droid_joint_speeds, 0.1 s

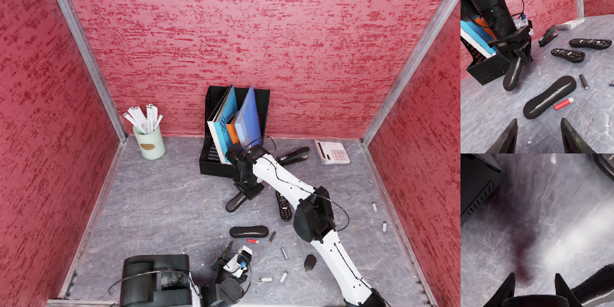R joints 38 148 143 -82 2 87, 404 1 60, 7 -1 -100, -76 -65 -4, 43. L joints -80 100 12 64 -56 1, 187 44 80, 91 -37 -21, -42 -84 -35, 50. Camera -111 81 910, 65 -1 -76, -1 -100 1

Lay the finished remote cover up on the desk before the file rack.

[0.05, 0.12, -0.20, 0.16, -0.05, 0.00, 1.00, 0.00, 0.05, -0.02, 0.07, -0.01, 1.61, 0.49]
